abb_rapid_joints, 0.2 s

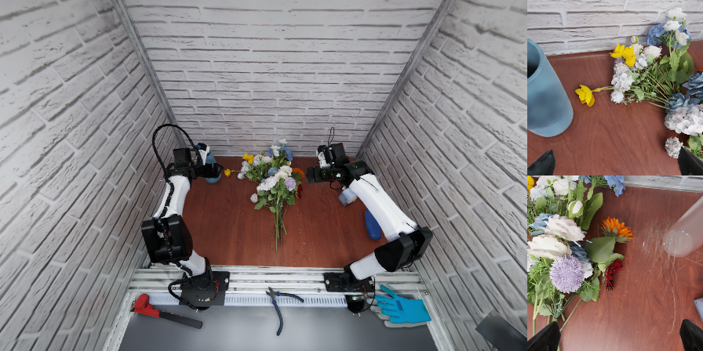R joints 21 88 93 -57 6 9, 380 -178 269, 60 12 -79, 18 -98 -2, 86. L joints 12 90 78 -30 30 11, 444 308 237, 72 -37 -59, -30 -93 21, 90. Camera -131 64 894, 63 0 -78, 1 -100 1
T_ROB_R: MoveAbsJ [21.2,87.8,93.1,-57.2,5.6,8.9], vmax, fine, tool0;
T_ROB_R: g_MoveTo 85.6;
T_ROB_L: MoveAbsJ [12.1,90.3,77.9,-30.5,30.3,10.6], vmax, fine, tool0;
T_ROB_L: g_MoveTo 89.7;

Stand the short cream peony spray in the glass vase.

T_ROB_R: MoveAbsJ [34.1,89.5,90.0,-61.4,11.6,25.2], vmax, fine, tool0;
T_ROB_R: g_MoveTo 69.8;
T_ROB_L: MoveAbsJ [14.6,83.5,69.8,-19.9,44.9,15.8], vmax, fine, tool0;
T_ROB_L: g_MoveTo 89.8;
